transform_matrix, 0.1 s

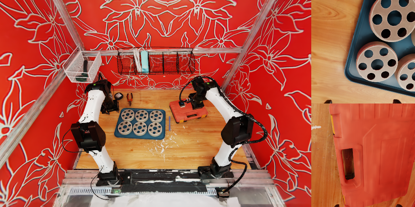R 384 -221 187, 30 5 -95, 94 17 30, 54. L 357 315 192, 11 -1 -99, 18 -98 3, 60. Camera -143 45 865, 64 -2 -77, -5 -100 -2
right matrix: -0.174 0.938 0.299 0.384 0.985 0.166 0.054 -0.221 0.001 0.304 -0.953 0.187; gripper: 0.054
left matrix: 0.978 0.175 0.109 0.357 0.177 -0.984 -0.007 0.315 0.106 0.026 -0.994 0.192; gripper: 0.060

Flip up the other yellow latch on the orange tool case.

right matrix: -0.166 0.938 0.305 0.384 0.986 0.159 0.048 -0.222 -0.004 0.309 -0.951 0.190; gripper: 0.055
left matrix: 0.978 0.175 0.110 0.357 0.177 -0.984 -0.005 0.315 0.107 0.024 -0.994 0.192
